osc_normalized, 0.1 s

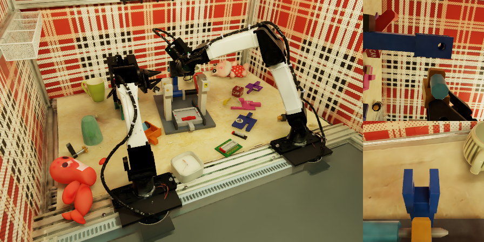R 460 2 178, 85 -12 -51, -14 -99 0, 49. L 482 88 157, 9 -99 4, 7 5 100, 31. Camera -517 394 640, 75 -32 -58, -39 -92 0

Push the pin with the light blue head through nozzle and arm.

[0.000, 0.000, 0.000, 0.000, 0.000, 0.000, 0.85, 0.004, -0.035, 0.004, 0.000, 0.000, 0.000, 0.30]
